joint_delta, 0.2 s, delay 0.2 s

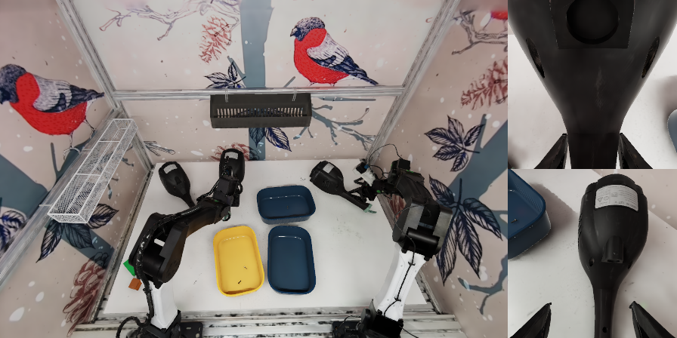R joints -23 129 107 -50 -47 -67, 504 -387 112, 47 59 -66, 78 -62 1, 72. L joints -24 109 69 -2 -16 -12, 484 146 107, 76 -2 -65, -6 -100 -4, 45. Camera -93 43 896, 67 0 -74, -1 -100 0

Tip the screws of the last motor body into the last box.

R500500500500500500501 L484376417585618627455
